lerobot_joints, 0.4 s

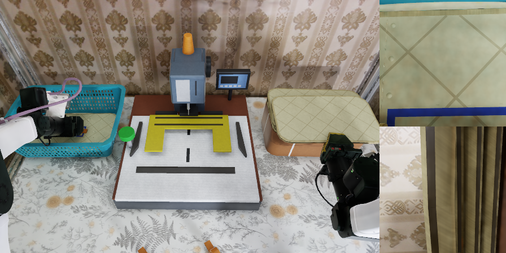R joints -9 113 36 75 -1 91, 474 -356 130, 99 -9 -5, -4 2 -100, 8. L joints 10 134 100 -15 8 10, 587 415 42, 66 1 -75, 1 -100 0, 51. Camera 8 -4 704, 66 3 -75, 2 -100 -2
{"right_j1.pos": -8.8, "right_j2.pos": 112.6, "right_j3.pos": 36.0, "right_j4.pos": 74.7, "right_j5.pos": -1.5, "right_j6.pos": 90.7, "right_grip.pos": 8, "left_j1.pos": 10.0, "left_j2.pos": 134.2, "left_j3.pos": 100.3, "left_j4.pos": -14.8, "left_j5.pos": 8.2, "left_j6.pos": 10.0, "left_grip.pos": 55}

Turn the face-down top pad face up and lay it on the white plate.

{"right_j1.pos": -8.8, "right_j2.pos": 102.2, "right_j3.pos": 37.7, "right_j4.pos": 62.2, "right_j5.pos": -1.6, "right_j6.pos": 90.7, "right_grip.pos": 0, "left_j1.pos": 10.0, "left_j2.pos": 134.0, "left_j3.pos": 100.5, "left_j4.pos": -15.7, "left_j5.pos": 8.2, "left_j6.pos": 10.1, "left_grip.pos": 84}
